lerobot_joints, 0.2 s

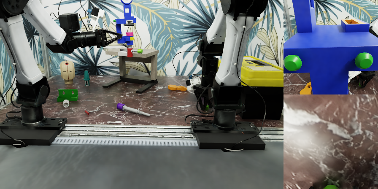R joints 3 80 35 -43 1 -31, 197 -298 16, 2 -2 -100, 55 -83 2, 39. L joints -20 76 31 54 57 -7, 270 58 280, 22 -97 8, -98 -22 1, 26. Camera -658 -73 354, 95 4 -32, 4 -100 0
{"right_j1.pos": 3.1, "right_j2.pos": 79.8, "right_j3.pos": 34.8, "right_j4.pos": -43.3, "right_j5.pos": 1.4, "right_j6.pos": -30.9, "right_grip.pos": 41, "left_j1.pos": -19.6, "left_j2.pos": 76.0, "left_j3.pos": 30.9, "left_j4.pos": 54.2, "left_j5.pos": 56.7, "left_j6.pos": -7.1, "left_grip.pos": 27}

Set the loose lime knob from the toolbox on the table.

{"right_j1.pos": 3.2, "right_j2.pos": 80.1, "right_j3.pos": 34.8, "right_j4.pos": -43.3, "right_j5.pos": 0.9, "right_j6.pos": -30.8, "right_grip.pos": 41, "left_j1.pos": -19.6, "left_j2.pos": 76.0, "left_j3.pos": 30.9, "left_j4.pos": 54.2, "left_j5.pos": 56.7, "left_j6.pos": -7.1, "left_grip.pos": 0}
